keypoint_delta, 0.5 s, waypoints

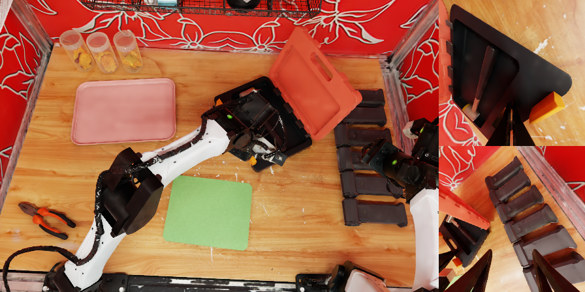R 392 708 296, 2 81 58, 83 30 -46, 63. L 103 810 377, 31 91 28, -49 40 -77, 5. Camera 852, 1 91 41, 100 -2 0

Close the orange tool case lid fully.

R541455576372441449387451583 L501504500500500501496504494
